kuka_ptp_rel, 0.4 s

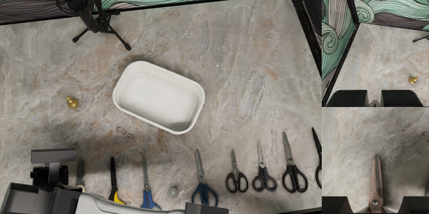R joints 73 149 135 -41 15 74, 184 300 29, 40 46 -79, 1 -87 -49, 23. L joints 11 72 70 -40 -1 0, 329 371 216, 73 16 -67, 20 -98 -1, 0. Camera 139 6 735, 33 -5 -94, -14 -99 0

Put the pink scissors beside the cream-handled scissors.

R: PTP_REL {A1 0.01, A2 0.08, A3 0.13, A4 -0.11, A5 0.13, A6 0.07}
R: GRIP(0.0)
